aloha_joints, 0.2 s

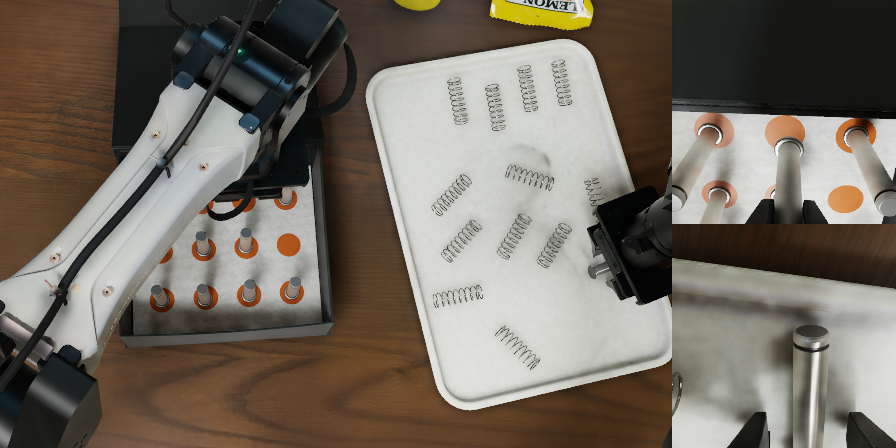R joints -20 117 77 -52 0 48, 335 -376 18, -3 0 -100, -93 -37 2, 29. L joints -33 133 123 -78 0 -38, 393 2 97, 4 -1 -100, 10 -100 1, 10. Camera 158 1 872, 24 -10 -96, 0 -99 11
[-0.578, 2.328, 2.147, -1.356, -0.005, -0.661, 0.11, -0.349, 2.036, 1.340, -0.903, -0.006, 0.836, 0.33]

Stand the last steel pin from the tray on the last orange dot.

[-0.575, 2.344, 2.119, -1.337, -0.001, -0.650, 0.00, -0.349, 2.036, 1.340, -0.903, -0.006, 0.836, 0.33]
